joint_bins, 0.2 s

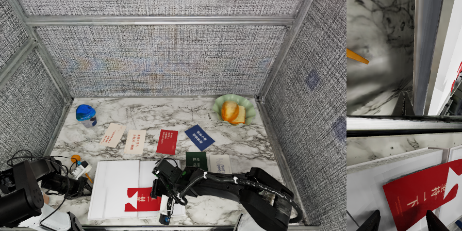R joints 59 90 48 -23 -13 -113, 146 5 54, 3 46 -89, 9 88 46, 63. L joints 29 91 37 -58 34 34, 166 288 30, 0 -64 -77, 1 -77 64, 0. Camera -124 -53 888, 64 0 -77, 0 -100 0

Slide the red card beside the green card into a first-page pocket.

128 128 129 126 129 128 175 128 128 128 128 128 128 0
